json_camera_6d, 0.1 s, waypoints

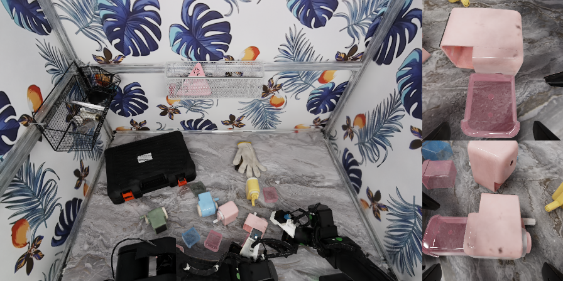R 217 322 798, -73 13 68, 45 -65 61, 92. L 130 384 780, 30 -1 95, 90 34 -28, 76. Camera 872, 0 -67 -74
{"right": {"position": [0.217, 0.322, 0.798], "rotation": [-0.520, -0.746, -0.416, 0.450, -0.653, 0.609], "gripper": 0.092}, "left": {"position": [0.130, 0.384, 0.780], "rotation": [0.320, -0.941, -0.112, 0.899, 0.339, -0.276], "gripper": 0.076}}

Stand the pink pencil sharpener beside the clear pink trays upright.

{"right": {"position": [0.217, 0.322, 0.798], "rotation": [-0.520, -0.742, -0.424, 0.443, -0.658, 0.609], "gripper": 0.092}, "left": {"position": [0.131, 0.389, 0.790], "rotation": [0.335, -0.935, -0.112, 0.885, 0.354, -0.304], "gripper": 0.075}}
